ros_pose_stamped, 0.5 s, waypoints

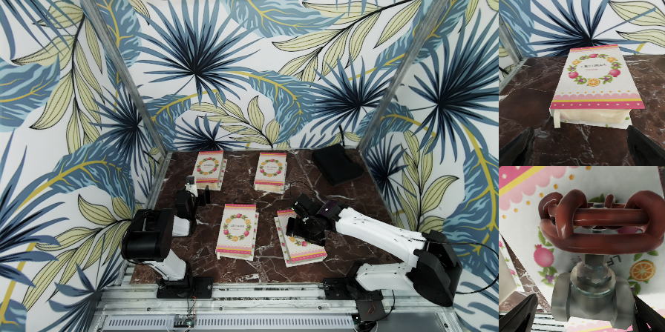R 162 -127 91, 9 19 -98, -23 -95 -20, 92. L 389 313 92, 95 3 -32, 2 -100 -3, 93. Camera -140 45 879, 64 3 -77, 1 -100 -3
right_pose: {position: {x: 0.1615, y: -0.1272, z: 0.0908}, orientation: {x: -0.988, y: 0.118, z: -0.034, w: 0.099}}
right_gripper: {position: 0.0923}
left_pose: {position: {x: 0.3890, y: 0.3134, z: 0.0917}, orientation: {x: -0.813, y: 0.000, z: -0.582, w: 0.021}}
left_gripper: {position: 0.0926}

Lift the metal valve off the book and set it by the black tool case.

right_pose: {position: {x: 0.1644, y: -0.1324, z: 0.0884}, orientation: {x: -0.988, y: 0.134, z: -0.058, w: 0.046}}
right_gripper: {position: 0.0926}
left_pose: {position: {x: 0.3891, y: 0.3134, z: 0.0920}, orientation: {x: -0.813, y: 0.000, z: -0.582, w: 0.021}}
